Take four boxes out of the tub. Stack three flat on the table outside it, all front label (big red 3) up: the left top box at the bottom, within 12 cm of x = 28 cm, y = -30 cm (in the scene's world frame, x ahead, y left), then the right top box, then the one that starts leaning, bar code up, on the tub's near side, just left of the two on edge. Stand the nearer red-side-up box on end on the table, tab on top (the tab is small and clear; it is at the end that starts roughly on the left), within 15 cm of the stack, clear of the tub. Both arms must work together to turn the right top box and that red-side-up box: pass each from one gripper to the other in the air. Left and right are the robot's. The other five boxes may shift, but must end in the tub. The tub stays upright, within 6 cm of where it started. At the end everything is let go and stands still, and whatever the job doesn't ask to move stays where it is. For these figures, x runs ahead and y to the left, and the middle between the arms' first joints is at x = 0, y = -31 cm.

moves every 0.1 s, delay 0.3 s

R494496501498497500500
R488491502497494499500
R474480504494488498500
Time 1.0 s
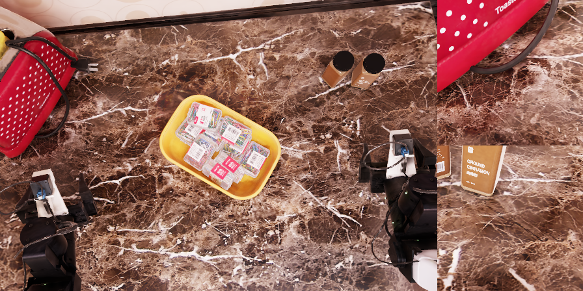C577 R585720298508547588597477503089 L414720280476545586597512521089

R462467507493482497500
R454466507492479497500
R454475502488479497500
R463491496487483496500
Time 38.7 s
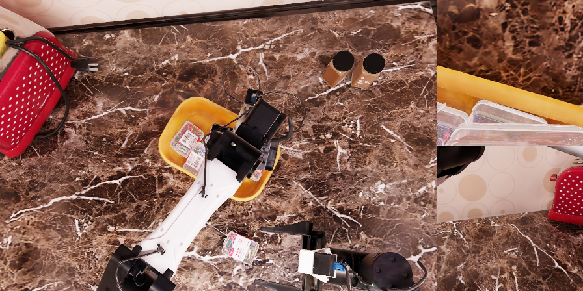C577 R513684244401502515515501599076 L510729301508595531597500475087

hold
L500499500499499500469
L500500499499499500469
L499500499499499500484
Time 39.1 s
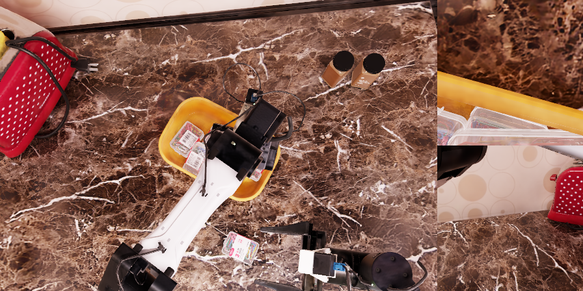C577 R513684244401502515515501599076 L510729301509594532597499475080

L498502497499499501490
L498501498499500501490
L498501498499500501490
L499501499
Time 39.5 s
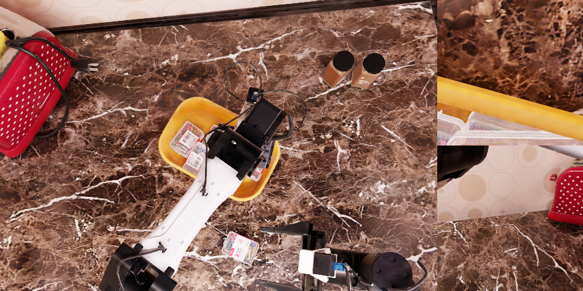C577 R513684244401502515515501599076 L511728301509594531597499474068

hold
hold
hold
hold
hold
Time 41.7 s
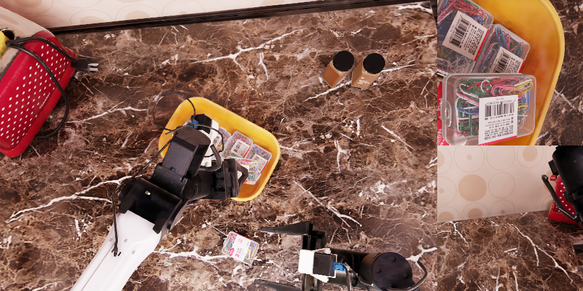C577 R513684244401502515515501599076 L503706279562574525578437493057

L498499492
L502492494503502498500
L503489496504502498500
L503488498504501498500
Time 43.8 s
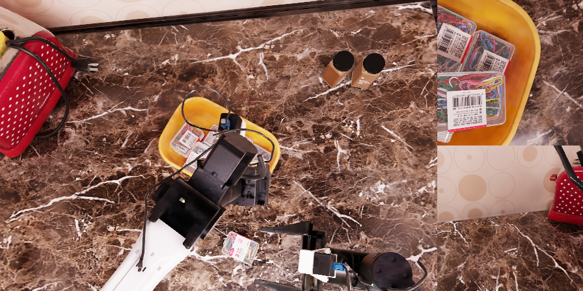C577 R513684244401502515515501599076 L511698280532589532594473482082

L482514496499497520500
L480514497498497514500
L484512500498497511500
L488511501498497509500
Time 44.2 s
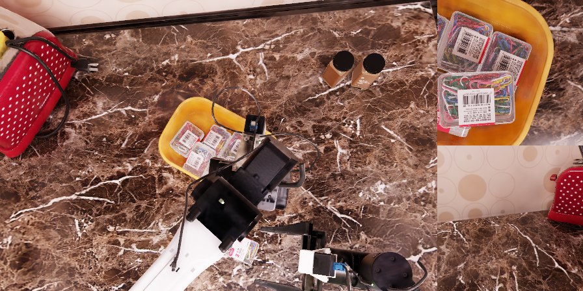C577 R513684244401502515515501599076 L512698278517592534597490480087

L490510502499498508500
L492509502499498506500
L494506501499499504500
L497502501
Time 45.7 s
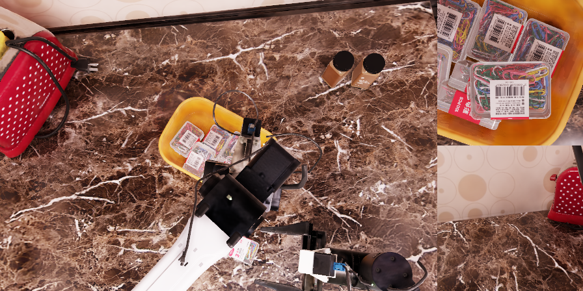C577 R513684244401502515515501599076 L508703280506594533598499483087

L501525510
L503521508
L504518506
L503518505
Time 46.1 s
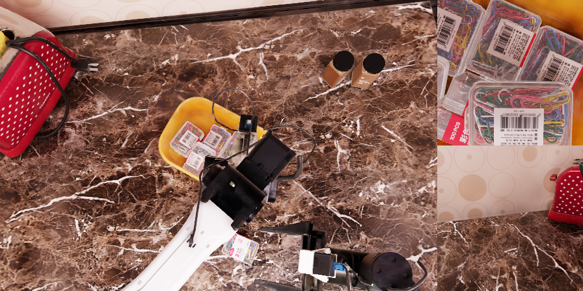C577 R513684244401502515515501599076 L507712283504595531599501485087

L502519504
L501519503
L501517502
L502515501
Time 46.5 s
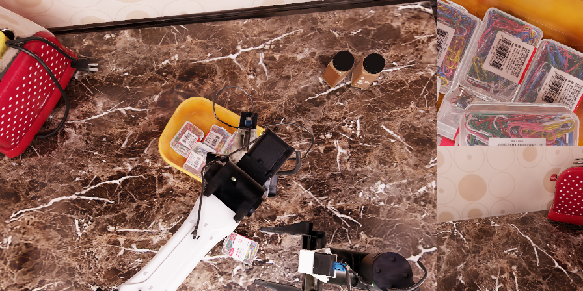C577 R513684244401502515515501599076 L508716286505594532599500485087

L501515501
L501515501
L501516501
L501513500
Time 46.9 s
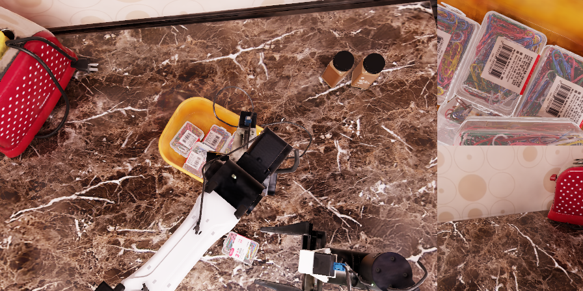C577 R513684244401502515515501599076 L508718287505594533599500485087

L501511498
L500508497
L500508497
L500507497
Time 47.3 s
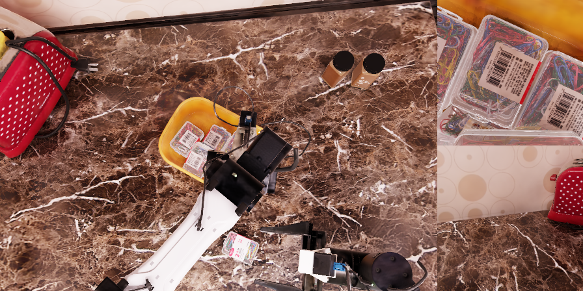C577 R513684244401502515515501599076 L508721287505594533599500485087

L500507497
L500505497
L501503498
L501500499499500499470
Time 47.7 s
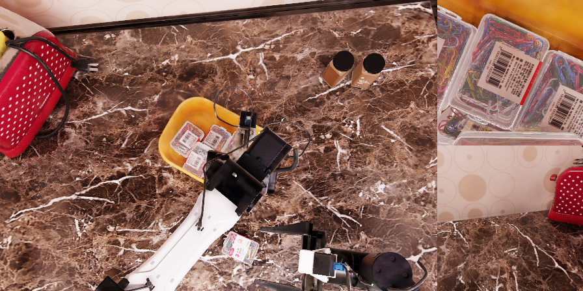C577 R513684244401502515515501599076 L508722287505594532599500485087

L501499500499500500470
L501499500500500500484
L500499500500500500490
L500499500500500500490
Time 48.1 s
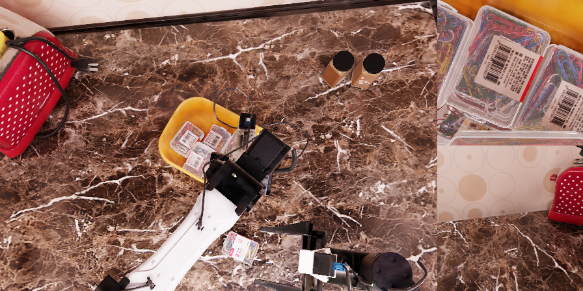C577 R513684244401502515515501599076 L508723287505595531599499485068

L500499500500500500490
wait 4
L500491500
L500482500
L500467498500499495490
L499457495500499489490
L497458488499498482490
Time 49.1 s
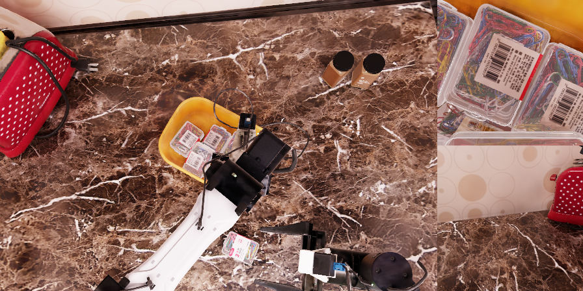C577 R513684244401502515515501599076 L508720287506595531599499485068

L497453485500497476490
L499454483501496471490
L505457486502496468490
L508462487502496467490
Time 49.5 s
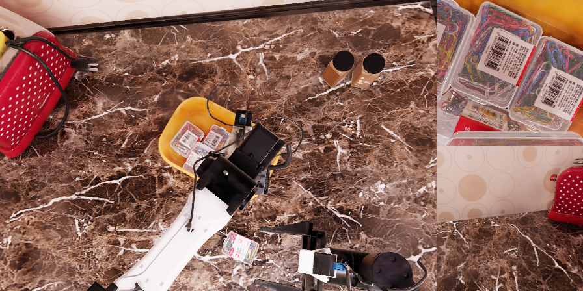C577 R513684244401502515515501599076 L505713283517595526598486487068

L509463487503497467490
L510461486503497466490
L510459486504498465490
L510457486504498465490
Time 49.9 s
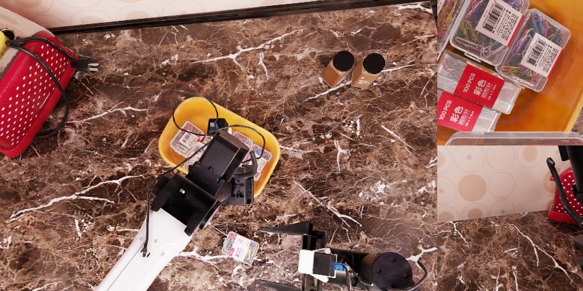C577 R513684244401502515515501599076 L503708278536590525593464493068

L510457485504499465490
L509458483504500464490
L508458481504500464490
L507457480504501464490
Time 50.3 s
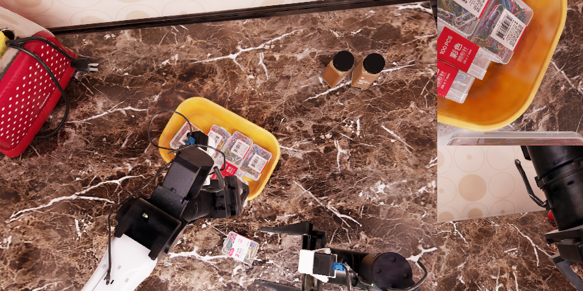C577 R513684244401502515515501599076 L501703270561575525578437499068

L507456479505502464490
L506455478506502464490
L504455476506503464490
L503455476506503465490
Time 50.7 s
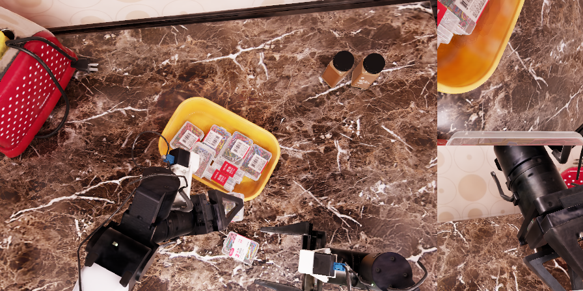C577 R513684244401502515515501599076 L500699264577559525560420504068

L502455477507504466490
L503457482508504472490
L503459484508504476490
L502460485509504478490
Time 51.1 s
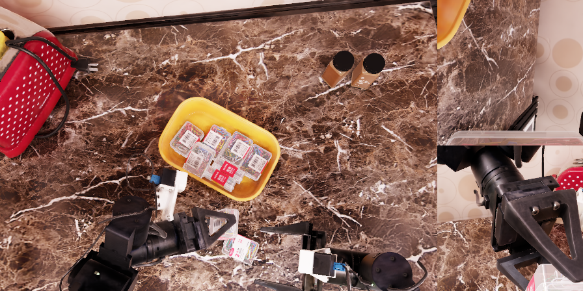C577 R513684244401502515515501599076 L499696256591534525532406508068

L500464484509504481490
L499468485508503483490
L499469488509503486490
L498470487509503487490
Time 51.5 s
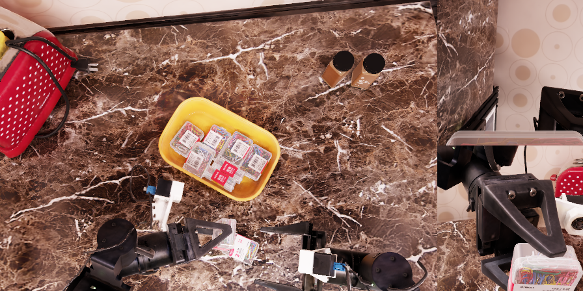C577 R513684244401502515515501599076 L499692252595519524517402509068

L498472487509503487490
L497475485508502487490
L498477487508502489490
L498479490507502491490
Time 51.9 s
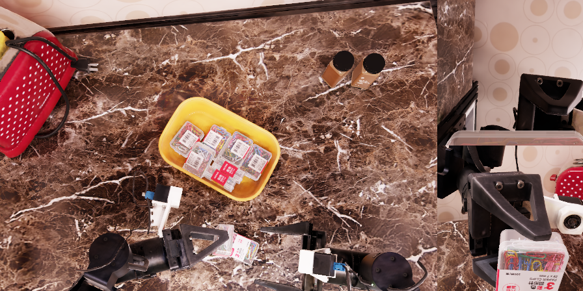C577 R513684244401502515515501599076 L499689250597511524509401508068

L499480493507502494490
L500484493507502495490
L499487494506502496490
L499487494506502496490
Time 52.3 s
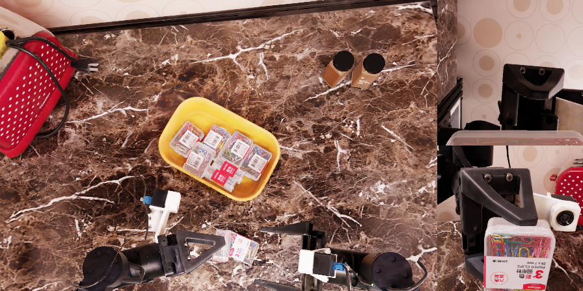C577 R513684244401502515515501599076 L499687249597504524502400507068

L499489495505501497490
L499491496504501498490
L500493497503500499490
L500495498
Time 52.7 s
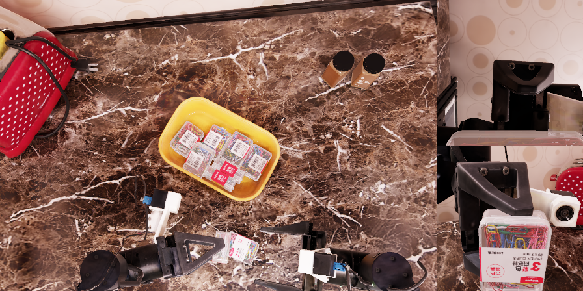C577 R513684244401502515515501599076 L499685248597501523500400504068

hold
hold
L500502501
hold
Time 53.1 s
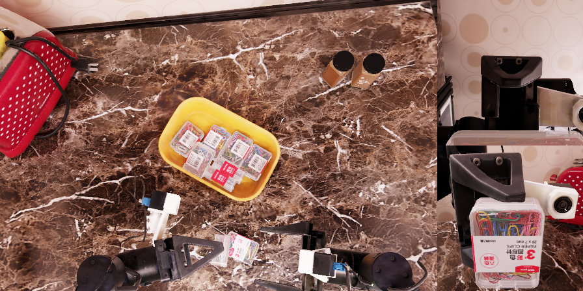C577 R513684244401502515515501599076 L498683247597499522499400502068

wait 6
R494500500501500501500
R488499501
R479497501501500502500
R475493503502501504500
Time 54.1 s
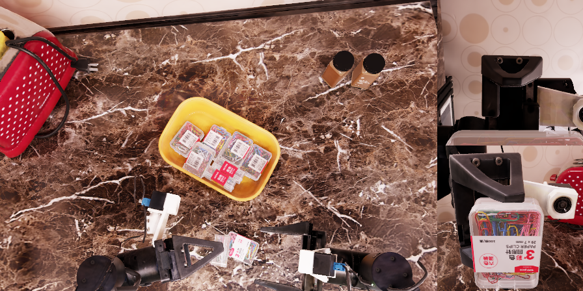C577 R513684244401502515515501599076 L498683247597500522499400502068

R483491504502502504500
R485491505502503504500
R486490505502503504500
R487492504502502503500
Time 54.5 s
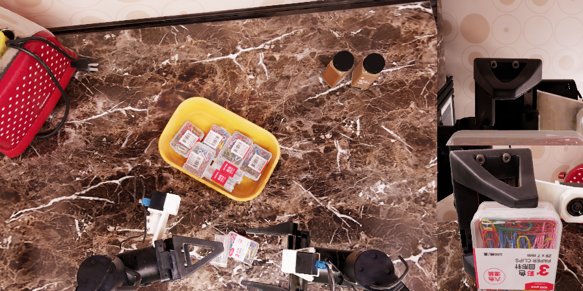C577 R505685244401503512512502599076 L498683247597500522499400502068

R488494504501502503500
R490494503501502503500
R489495502
R493495502
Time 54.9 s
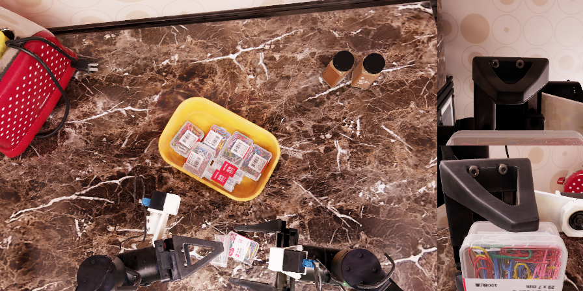C577 R502684245401502513513501599076 L498683247597500522499400502068

R493495502
R492495502
R490496501
R492496501
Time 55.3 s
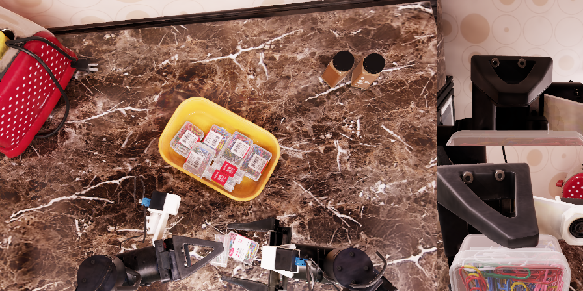C577 R499684245401501514514501599076 L498683247597500522499400502068

R495497501
R498496501
R498497500
R499497500
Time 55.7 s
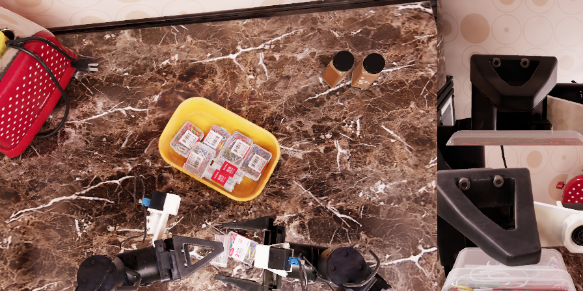C577 R497684246401501514514501599076 L498683247597500522499400502068

R499497500
R499497500
R499498500500500501461
R499499499500500500461
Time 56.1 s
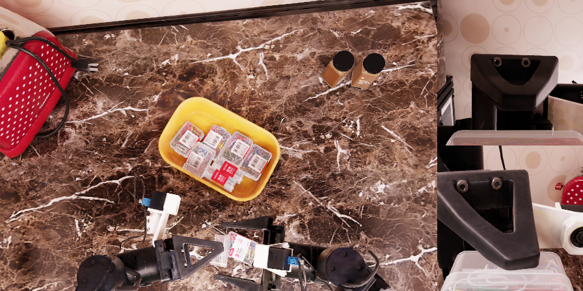C577 R497683246401500514514500599076 L498683247597500522499400502068

R500500500500500500479
R500500500500500500489
R500500500500500500489
R500500500500500500489
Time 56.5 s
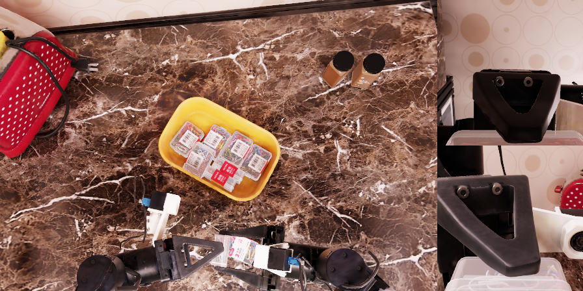C577 R497683246401499514514500599049 L498683247597500522499400502068

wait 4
L501500500500500500516
L500500500500500500516
L500500500500500500512
hold
hold
